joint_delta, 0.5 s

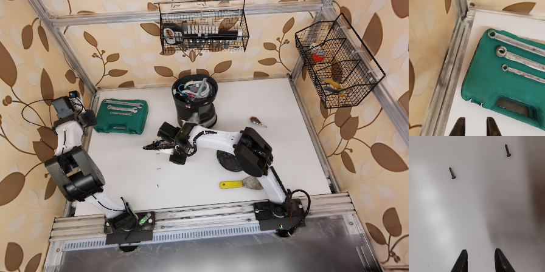R joints 57 122 98 -50 -4 -16, 239 103 68, 8 27 -96, 96 -28 0, 26. L joints 25 95 73 -25 11 11, 424 474 173, 69 13 -71, 18 -98 -1, 19. Camera -190 -1 956, 52 -2 -86, -8 -100 -2

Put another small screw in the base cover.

R544660728423488457501 L500500500500500500499
